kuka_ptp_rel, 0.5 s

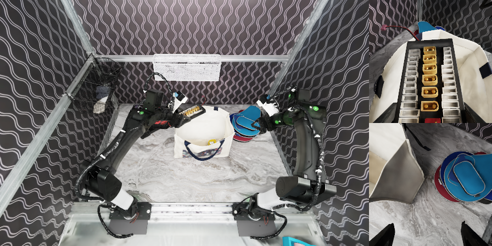R joints -15 86 106 -81 -26 -38, 330 -317 313, 51 32 -80, 50 -87 -3, 74. L joints -24 90 91 -36 36 14, 360 37 324, 36 -80 -48, -87 -47 13, 68. Camera -123 38 883, 62 0 -79, 0 -100 0

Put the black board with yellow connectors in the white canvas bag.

R: PTP_REL {A1 -0.06, A2 0.16, A3 0.54, A4 -0.40, A5 0.18, A6 -0.26}
R: GRIP(74.3)
L: PTP_REL {A1 -8.38, A2 26.86, A3 32.97, A4 -35.62, A5 -11.69, A6 11.81}
L: GRIP(27.1)
